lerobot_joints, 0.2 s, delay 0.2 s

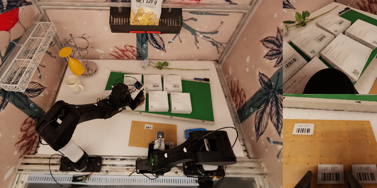R joints 93 101 40 -36 48 100, 112 -82 24, 74 -6 -67, -7 -100 1, 54. L joints -35 93 43 19 13 8, 343 21 128, 56 -65 -51, -76 -65 0, 42. Camera -128 10 886, 54 1 -84, 3 -100 1
{"right_j1.pos": 93.2, "right_j2.pos": 101.4, "right_j3.pos": 39.9, "right_j4.pos": -36.4, "right_j5.pos": 48.1, "right_j6.pos": 100.3, "right_grip.pos": 58, "left_j1.pos": -34.7, "left_j2.pos": 93.2, "left_j3.pos": 43.3, "left_j4.pos": 19.3, "left_j5.pos": 13.0, "left_j6.pos": 7.8, "left_grip.pos": 45}

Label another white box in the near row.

{"right_j1.pos": 93.1, "right_j2.pos": 102.0, "right_j3.pos": 38.7, "right_j4.pos": -34.8, "right_j5.pos": 47.9, "right_j6.pos": 100.1, "right_grip.pos": 57, "left_j1.pos": -34.7, "left_j2.pos": 91.0, "left_j3.pos": 45.4, "left_j4.pos": 21.2, "left_j5.pos": 13.3, "left_j6.pos": 8.0, "left_grip.pos": 0}
